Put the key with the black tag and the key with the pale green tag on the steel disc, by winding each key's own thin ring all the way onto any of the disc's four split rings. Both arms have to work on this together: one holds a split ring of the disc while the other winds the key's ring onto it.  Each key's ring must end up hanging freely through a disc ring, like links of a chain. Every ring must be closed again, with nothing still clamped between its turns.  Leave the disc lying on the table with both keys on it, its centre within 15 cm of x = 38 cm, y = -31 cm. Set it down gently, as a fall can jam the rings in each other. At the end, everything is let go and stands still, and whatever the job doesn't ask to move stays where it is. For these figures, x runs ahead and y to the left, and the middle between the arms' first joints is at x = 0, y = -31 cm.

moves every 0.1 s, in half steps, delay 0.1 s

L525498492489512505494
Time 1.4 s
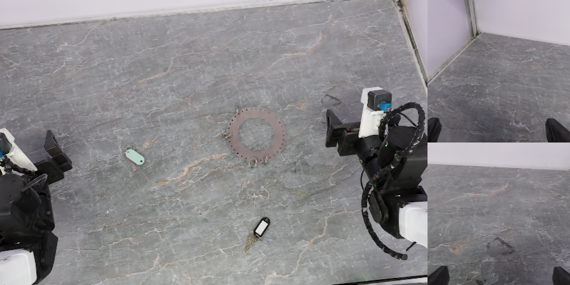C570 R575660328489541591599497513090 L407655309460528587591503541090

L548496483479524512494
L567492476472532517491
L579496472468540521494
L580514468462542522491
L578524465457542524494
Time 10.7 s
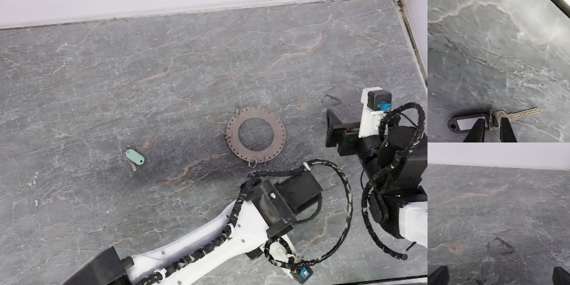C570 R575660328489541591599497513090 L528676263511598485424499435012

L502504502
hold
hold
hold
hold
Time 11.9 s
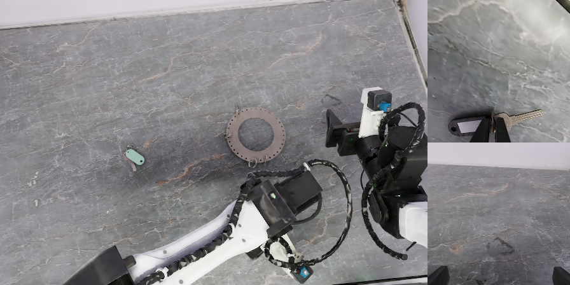C570 R575660328489541591599497513090 L528677263511598486424499435005

L500498502500500500495
hold
hold
hold
L500498500500500500505
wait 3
L498468502500490502500
L496438502500480504500
L496438502500480502500
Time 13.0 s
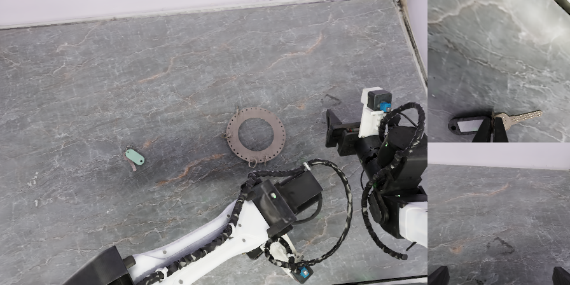C570 R575660328489541591599497513090 L528676263511598485424499435002

L488428499502468504500
L478420498501458506500
L472404501501448506500
L467390507504444502500
L451402511504442504500
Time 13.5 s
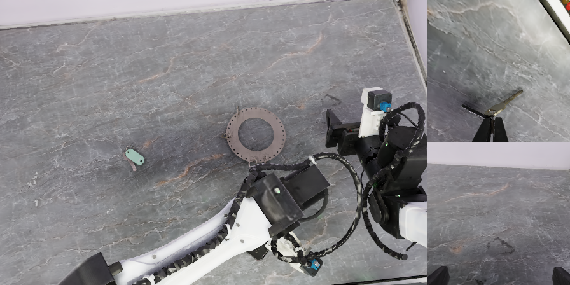C570 R575660328489541591599497513090 L526667264508599486438494421002

L434418516503440506500
L421436522503438506500
L415448522503438508500
L414456520501440508500
L418458520503440506500
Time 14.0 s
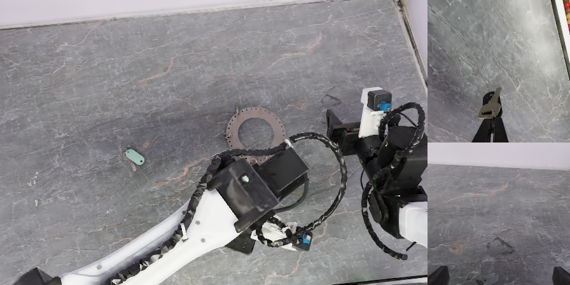C570 R575660328489541591599497513090 L515656267508599489468492405002

L416462520503440506500
L416462520503440506500
L418464520503442506500
L418466518503442506500
R471494505487502505486 L418468516503444506500
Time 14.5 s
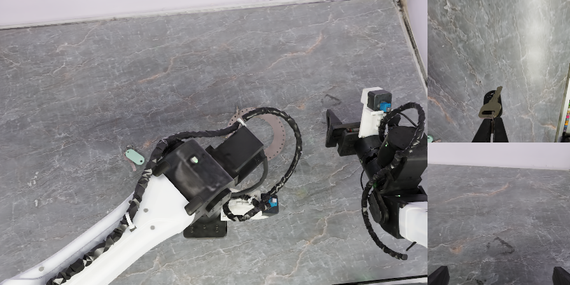C570 R575660328489541591599497513090 L500652272507599491503491400002

R443488508475504508486 L420470514503446506500
R439482512475504510491 L439472510504458504500
R437474512473510507482 L441474508504460504500
R441490504465516505482 L439476508504458504500
R444498501464516502489 L441478506504460504500
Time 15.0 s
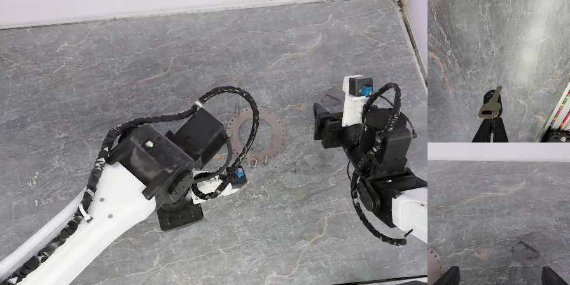C570 R563657331486551585599503515067 L489649276505600492530491405002

R440500498464516500482 L437476510506460505500
R442516494458520496483 L437474510505458507500
R447522491460518494490 L441476508505462507500
R443520488465518491482 L439476508503460506500
R445520487465520487482 L435478506503458506500
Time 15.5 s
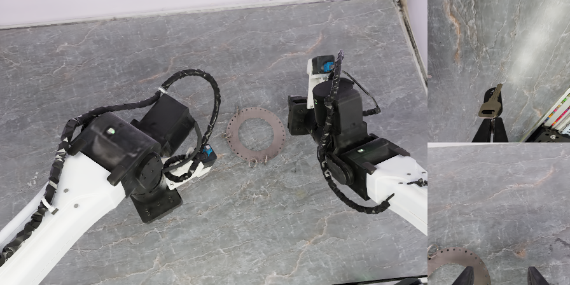C570 R547655332488566574599506510044 L478647279504600494551492415002

R449516489471518487489 L439478504504462504500
R445516487473518483487 L437478504506460505500
R447518483476520480487 L437476506505460507500
R451516485478518480492 L441478504503462506500
R448520481482516476500 L439478506503460506500
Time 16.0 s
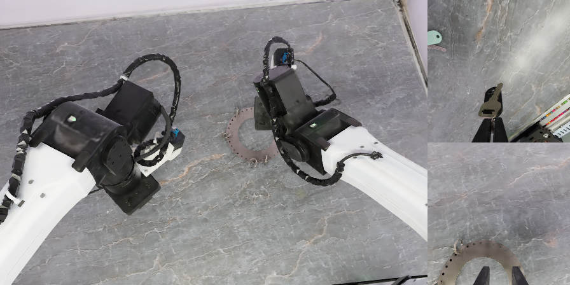C570 R531657332497578563600500504021 L468645282503600494570493429002

R456520480484516474500 L441478506505462507500
R458520482487516473500 L445476509507462507500
R479514484490512479500 L459476504508472505500
R491510485494512479500 L466474503508476505500
R497508488496510480500 L468474503508480503500
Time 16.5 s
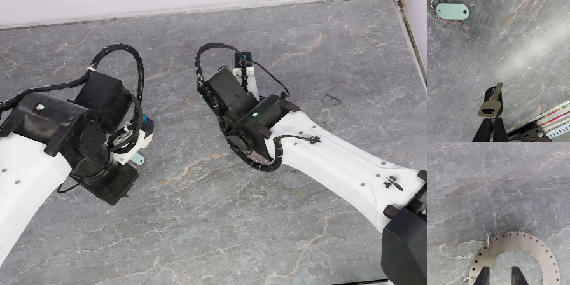C570 R519661330508583556600490501020 L459645284501600492582495444002

R487504493500510482500 L467472505510478503500
R483506488500506484500 L469472505510480503500
R489506489500506484500 L476472504510484503500
R495502493500506484500 L478472504510486503500
R494502495501506486500 L478474504510486503500
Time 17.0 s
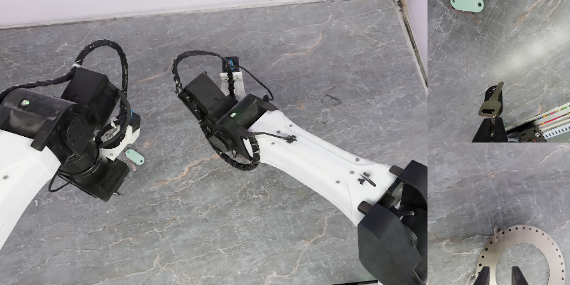C570 R515662329514583554599484499020 L455645285500600492587496451002

R494502495501506486500 L476474504510486503500
R493504493499504486500 L476474504510484503500
R496502496501504488500 L480474502510488503500
R502500496501504488500 L484476500510490503500
R509498495501504490500 L488476501510492503500
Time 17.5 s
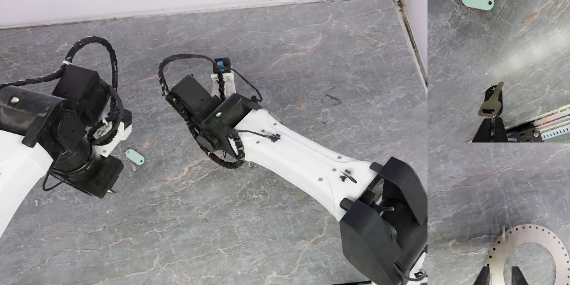C570 R512663328517583554598481498020 L453644285500600492590496456002

R508496499501504490500 L488476501510494503500
R506496499501502492500 L488476501510494503500
R506496499503502492500 L490476501510494503500
R506498497501502492500 L490480501508494503500
R504500496 L494486499506496501500
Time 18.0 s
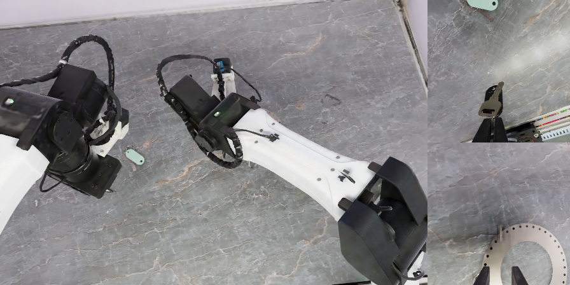C570 R513663328520582554598479497020 L452642285499600494590498457002

L496496500
hold
L500504500
L500504500
L500504500
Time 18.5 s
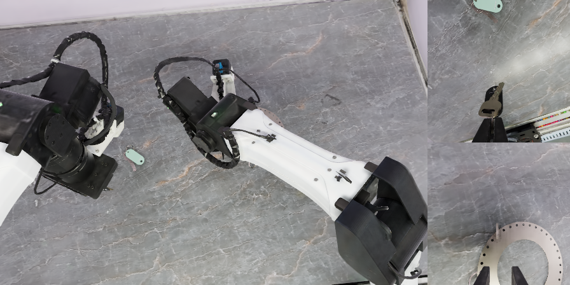C570 R513663328522581554597476496020 L451641285499600497591499459002

L500504500
L502504500
L502504498
L502504500
L502504500
L502504498
L502504498
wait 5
R501514508
R504530517502502502500
R504530517
R507540515500500502493
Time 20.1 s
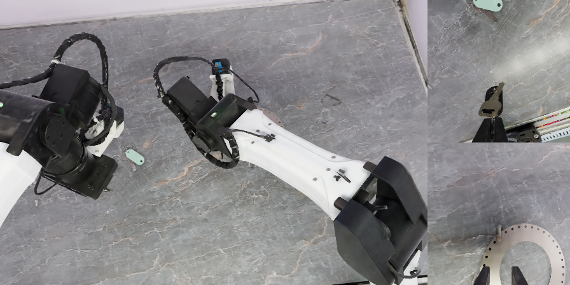C570 R512664329521581555597477496020 L451641285499600496591499459002

R513542513498500500493
R517546514496500500495
R513540509
R511538507
R510534505
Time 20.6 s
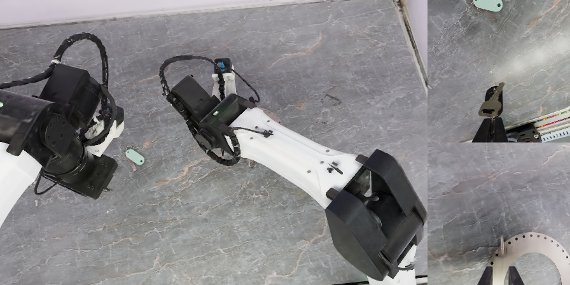C570 R513668332521581555598479494015 L451641285499600496591499459002

R510536505
R512538505
R514540503494498499500
R512538501
R512532499
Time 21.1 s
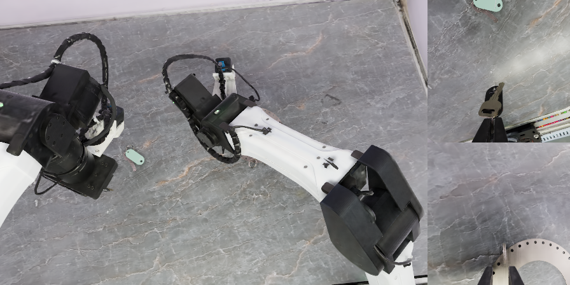C570 R513670334520581556598480494015 L451641285499600496591499459002

R508526499
R508524497494498497500
R509524495494498497500
R509524495494498497500
R509522495494498497500
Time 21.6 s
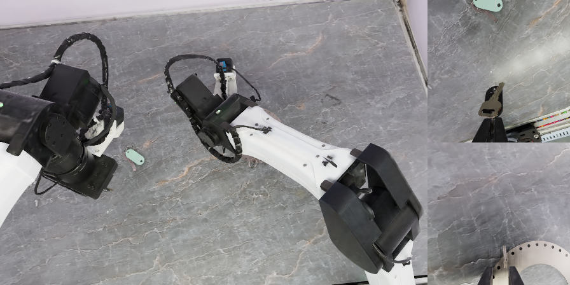C570 R513671334520581556598480494015 L451641285499600496591499459002

R509520495494498497500
R506514497
R502506496
hold
hold
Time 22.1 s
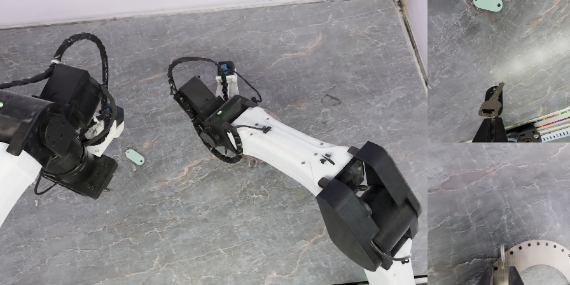C570 R515674333520582554598479495015 L451641285499600496591499459002

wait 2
R502502504
R503506508
R505510511
R509514511500502500500
R507516509
R505512507
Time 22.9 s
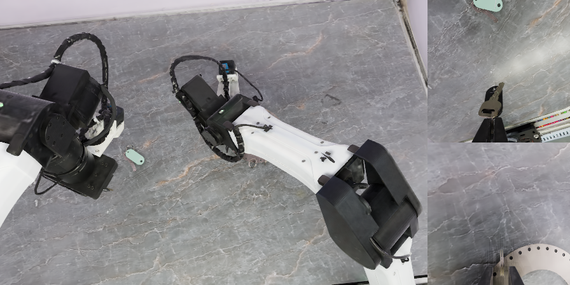C570 R515675335520582554598479495015 L451641285499600496591499459002

R502510504
R502506504
R502506504
R502506502
R502504502
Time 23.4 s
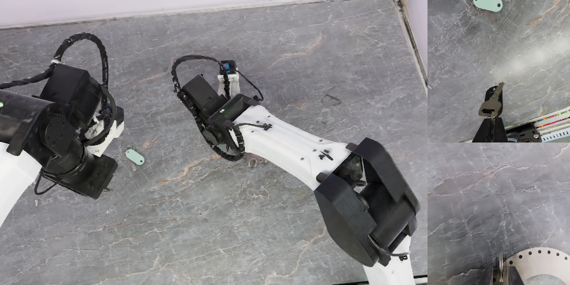C570 R516676335520582554598479495015 L451641285499600496591499459002

R502504500
R502504500
R502504500
R502504500
hold
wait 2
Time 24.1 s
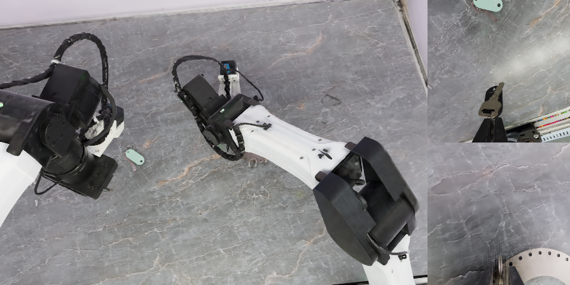C570 R516677335520582553598479495015 L451641285499600496591499459002

R500500500500500500485
R500500500500500500485
hold
hold
hold
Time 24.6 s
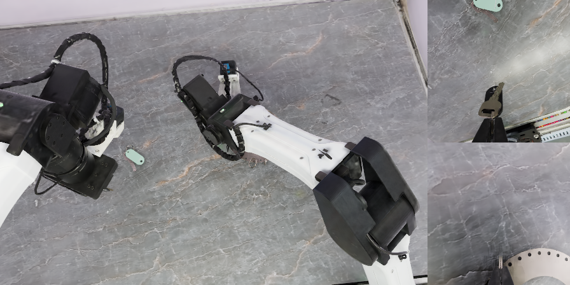C570 R516677336520582554598479495002 L451641285499600496591499459002

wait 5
R500470498
R502440498
R502430498
R500402500505492507499
R500378500511484513499
R500382502513484515499
R500374500516476520499
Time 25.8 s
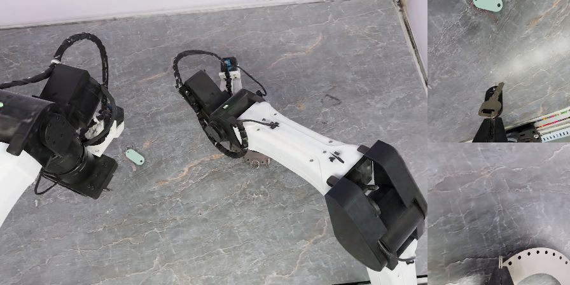C570 R517670334519583552598479499002 L451641285499600496591499459002

R498378500518466524499
R501378494520458526499
R494366497523452530499
R481364490529450531499
R470370477533448531499
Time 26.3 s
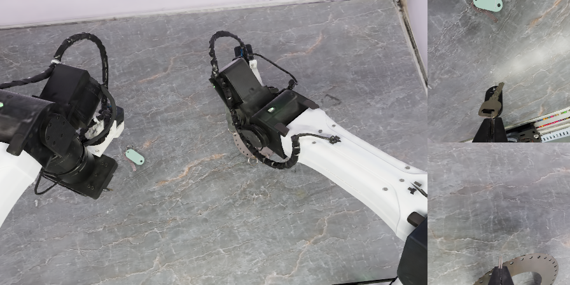C570 R521654331499582558598489517002 L451641285499600496591499459002

R458390458533448531499
R451402447535448532499
R442412440537448532499
R434414435541448532499
R430416435543448532499
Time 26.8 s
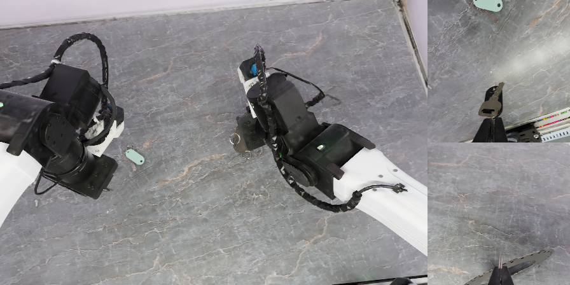C570 R520645320472573562590498544002 L451641285499600496591499459002

R430416437547450535499
R432416439549452535499
R432416439551454537499
R432416437553456537499
R432414437553456537499
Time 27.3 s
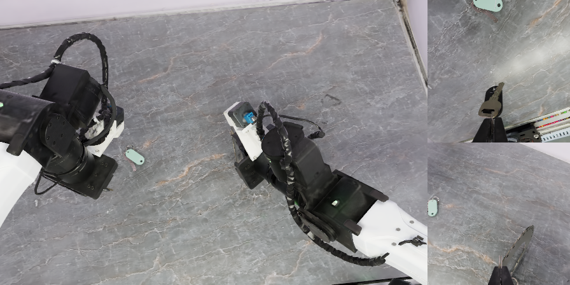C570 R512645305447558561574497567002 L451641285499600496591499459002

R434412435554456539499
R436410435556458542499
R438408434558460542499
R438406432558462544499
R438406432560462544499 L514498499
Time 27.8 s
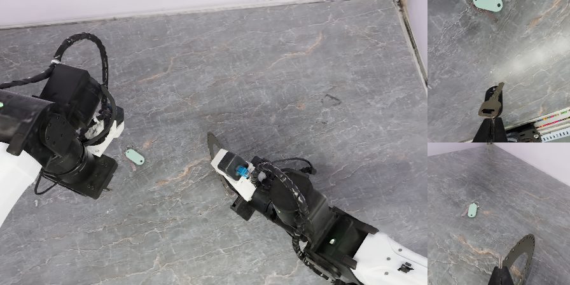C570 R504646292426539555556488582002 L451641285499600496591499459002

R442412432560464544499 L528498499
R445420430560466544499 L540496498
R449420427560468544499 L544494500
R459418452561476532499 L544492502
R468414475562484522499 L544490502
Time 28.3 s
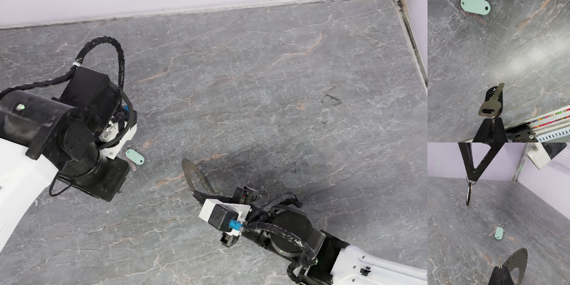C570 R494647279412517544539472588002 L457641285499600496590500457002

R474414495563490514499 L544490500
R474428499562492506499 L544492498
R470440501560492500499 L544492498
R468440503560494498499 L545492496
R469442505560494498499 L544490498
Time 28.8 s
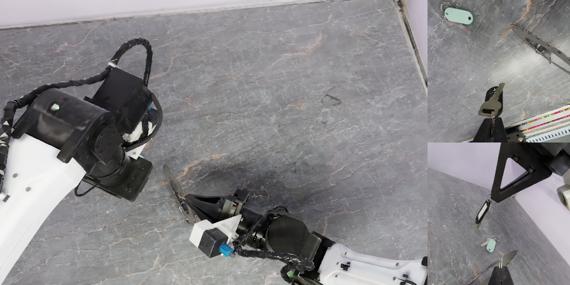C570 R491645278410510542530445578002 L466640285499600497590500457002

R469444505560496498499 L545490496
R476444502546496502499 L530492497
R474444501546496502499 L516494498
R472444501550494501499 L504496498
R468448503555494497499 L502496500
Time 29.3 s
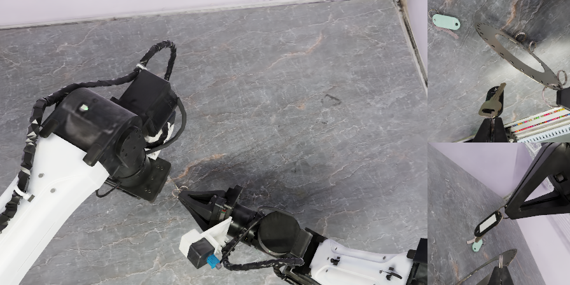C570 R488646280410510542521424562002 L472640284498600497591500457002

R468452503555494495499 L502496500
R474448501544496502499 L504496500
R474448499544496502499 L502496500
R474452499544496500499
R474448499540496504499
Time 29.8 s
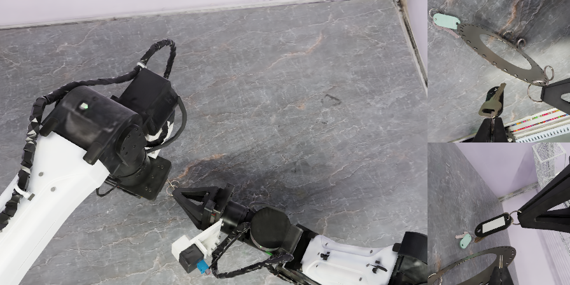C570 R486647281410511542509410543002 L472639284498600497591500459002

R472448501542496502499
R472448501544496500499
R474448501540496504499
R478450500529496507499
R482450498519498512499
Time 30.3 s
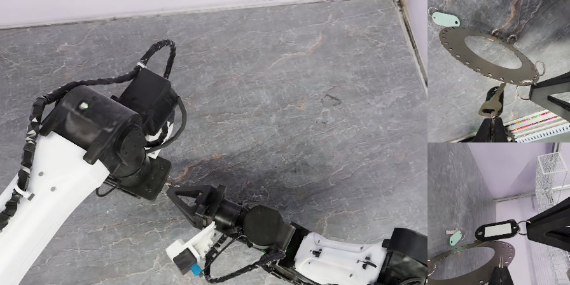C570 R483648282410510542500403525002 L473639284499600497591500459002

R484446498515498515499
R484444498512498517499
R484444498510498517499
R486450499509498515499
R492462497507500513499
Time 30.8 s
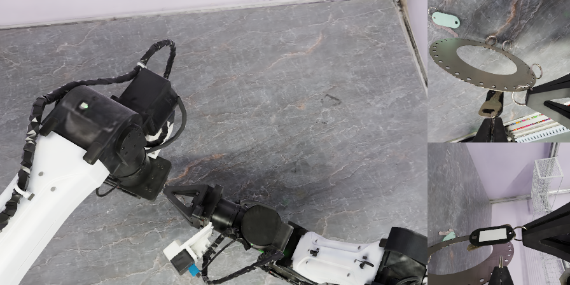C570 R482645282409507541501402520002 L473639284499600497591500459002

R498476498503500508499
R502486500
R502492502
R502494502
R502496502
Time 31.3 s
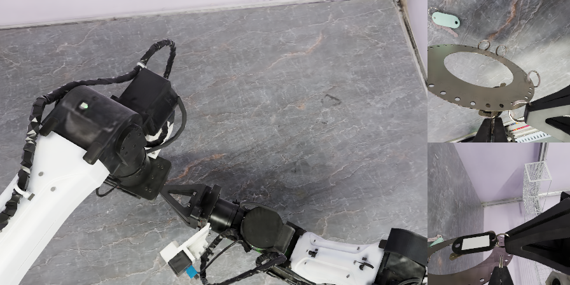C570 R481642282409502541506402517002 L473639284499600497591500459002

R502496502
hold
R502498502
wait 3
R504500498485500507499 L482504504
R508500497473500513499 L463506506
R513498495462500520499 L449514507
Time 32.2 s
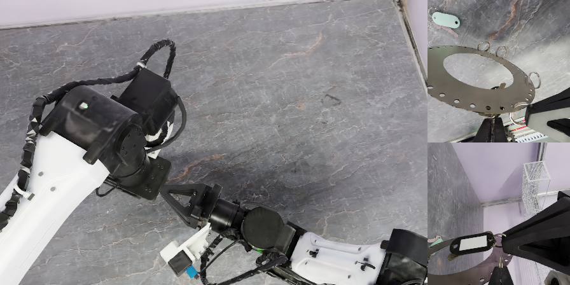C570 R481641282409501541508402520002 L472639284499600496591500459002

R515500493457498524499 L439522506
R519502492453498524499 L443524504
R519502490453498526499 L449522507506506499500
R517502488453496526499 L455526508508506497500
R517500490453496528499 L459534508508506497500
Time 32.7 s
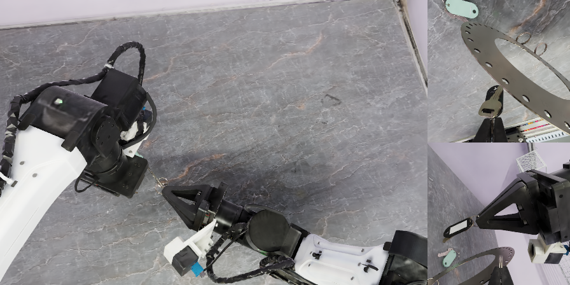C570 R482640281409499541520412543002 L461646285498600492592499461002

R517500490451496527499 L465542509508506497500
R517500490451496527499 L471544509510506497500
R517500490451496525499 L479546512510504499500
R517500492451496525499 L481546512512504499500
R517500492451496525499 L485546513512504499500
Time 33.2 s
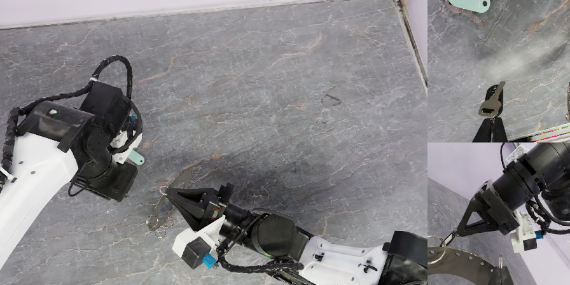C570 R484639279409496540533432566002 L456656285498600491592498460002

R517500492451494527499 L485552511510502499500
R517500492451494525499 L477546512510502499500
R517500492451494525499 L466540515508502499500
R517498492451494525499 L456538516508502499500
R517498492451494525499 L454538514506502501500
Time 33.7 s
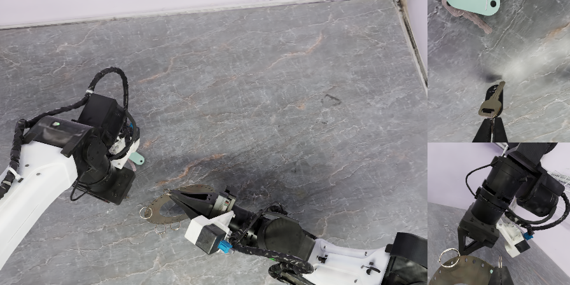C570 R486637278409492540540460583002 L452665286499600493592498460002

R515498493451492525499 L455542510504504500500
R515498493453492524499 L459544506502506500500
R513502495464494519499 L468540495498506502500
R511506495477496510499 L474534499
R509510495487498505499 L476528502
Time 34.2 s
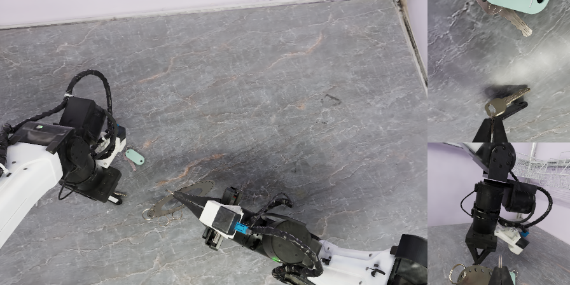C570 R487634278409489540541488591002 L445671288499600495592499460002

R507512495494498499499 L474528499
R507514495 L476526498
R506514497 L482522496
R504512496 L484518496
R502508498 L484518494
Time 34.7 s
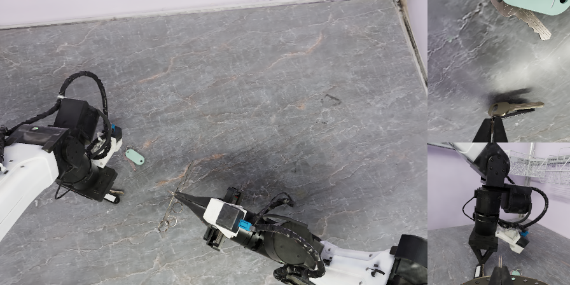C570 R488635277409489540540492591002 L442674289500600496591499459002

R500504498 L483518492
L483520492
L483520492
L483518492
L487516491
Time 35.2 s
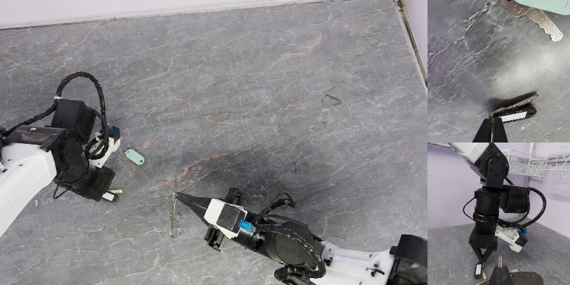C570 R488635277409489540540492591002 L440675290500600496591499459002

L489514491
L491512491
L491512491
L491512489
L491512489
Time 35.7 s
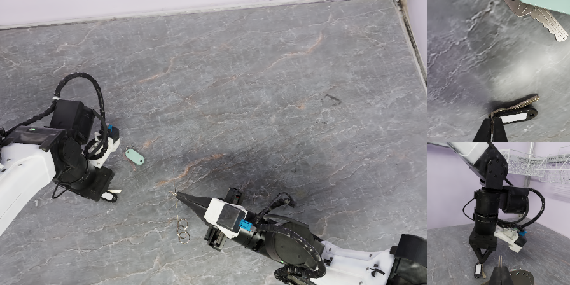C570 R488635277409489540541492591002 L440676290500600497591499459002

L493508491
L494504497
hold
hold
hold
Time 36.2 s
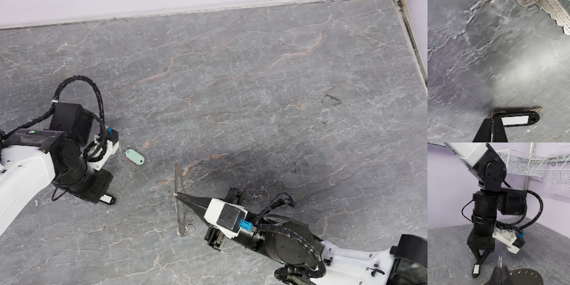C570 R488635277409489540540492591002 L439677289500600496591499458002

hold
hold
hold
hold
hold
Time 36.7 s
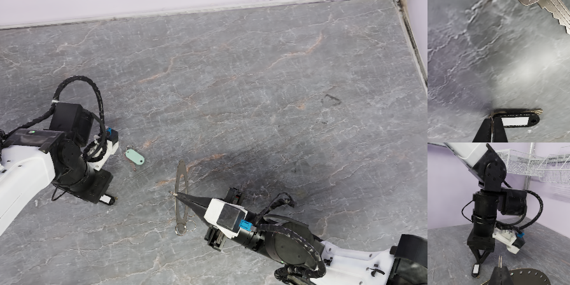C570 R488635277409489540540492591002 L439677289499600496591499458002

hold
hold
hold
hold
hold
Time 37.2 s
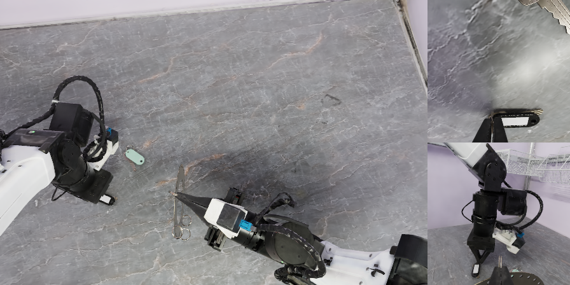C570 R488635277409489540540492591002 L439677289499600496591499458002

hold
hold
hold
hold
hold
